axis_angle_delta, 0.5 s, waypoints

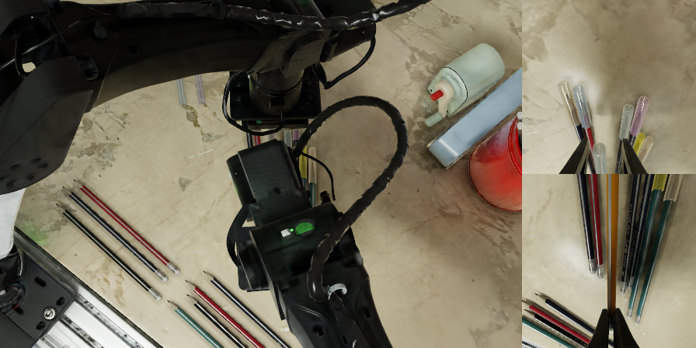R 219 33 52, 5 6 -100, 66 -75 -1, 6. L 349 144 40, -8 -5 -100, 64 -77 -1, 29. Camera 150 14 756, 19 14 -97, 61 -79 0

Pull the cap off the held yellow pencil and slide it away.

right position: 0.2 0.6 -0.4; rotation: 0.97 -0.24 -0.05 1.2; gripper: 0.0
left position: 0.0 0.0 0.0; rotation: 0.26 0.30 -0.92 0.1; gripper: 3.0
